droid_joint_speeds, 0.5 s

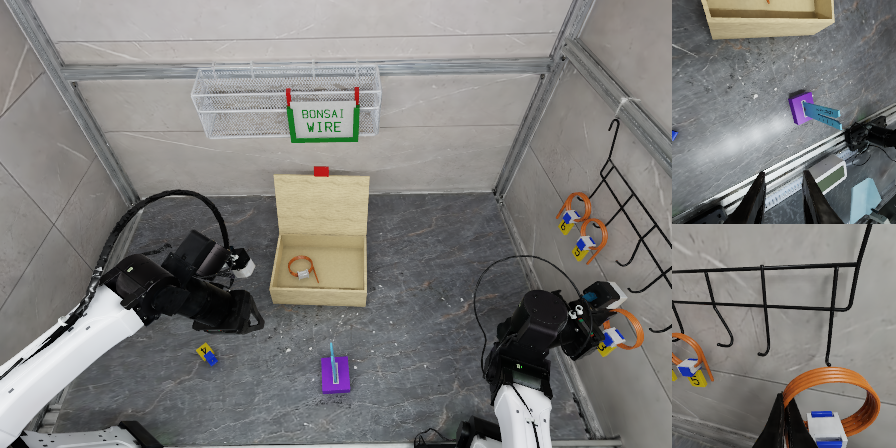R joints -21 42 21 20 55 2, 182 -522 274, 25 -97 -2, -97 -25 -1, 5. L joints -35 72 70 -65 17 -28, 201 100 224, 14 -46 -88, -22 -88 43, 29. Camera -129 -58 885, 65 0 -76, -1 -100 -1

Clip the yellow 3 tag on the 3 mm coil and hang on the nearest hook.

[-0.10, 0.05, 0.00, 0.03, -0.10, 0.00, 1.00, 0.00, 0.00, 0.00, 0.00, 0.00, 0.00, 0.69]
